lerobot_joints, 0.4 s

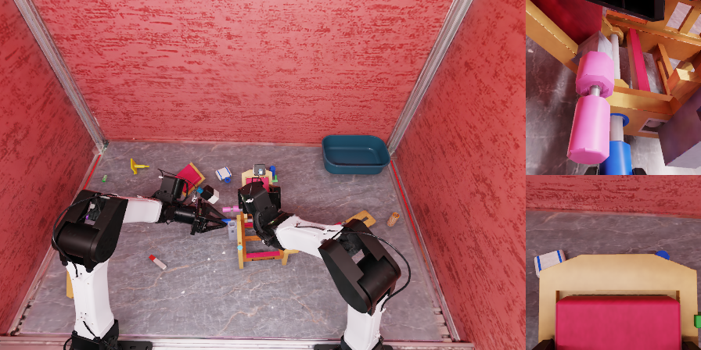R joints 40 106 60 15 30 18, 435 -52 127, 90 9 -43, 10 -99 -1, 70. L joints -14 119 62 -1 66 38, 358 55 54, -1 -94 -34, -96 -9 27, 18. Camera -117 -55 872, 63 -1 -78, 1 -100 2
{"right_j1.pos": 40.0, "right_j2.pos": 105.6, "right_j3.pos": 60.4, "right_j4.pos": 15.3, "right_j5.pos": 29.8, "right_j6.pos": 17.5, "right_grip.pos": 78, "left_j1.pos": -13.6, "left_j2.pos": 118.9, "left_j3.pos": 62.4, "left_j4.pos": -0.9, "left_j5.pos": 66.2, "left_j6.pos": 37.8, "left_grip.pos": 20}

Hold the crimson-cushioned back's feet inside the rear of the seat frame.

{"right_j1.pos": 41.0, "right_j2.pos": 106.2, "right_j3.pos": 60.7, "right_j4.pos": 15.4, "right_j5.pos": 31.5, "right_j6.pos": 16.8, "right_grip.pos": 66, "left_j1.pos": -15.0, "left_j2.pos": 116.1, "left_j3.pos": 59.3, "left_j4.pos": 3.2, "left_j5.pos": 61.6, "left_j6.pos": 34.3, "left_grip.pos": 15}
